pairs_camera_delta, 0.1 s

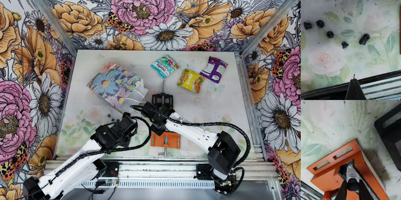R 49 148 845, -1 35 94, 61 -74 29, 18. L -135 182 775, 3 19 98, 96 28 -8, 0. Camera 912, 1 -35 -94

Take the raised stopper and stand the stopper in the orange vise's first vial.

R: position x=+0 y=+0 z=+2 rotation rx=-0.2 ry=+0.6 rz=+0.1 grip=+14 | L: position x=+0 y=+0 z=+0 rotation rx=+0.0 ry=+0.0 rz=+0.0
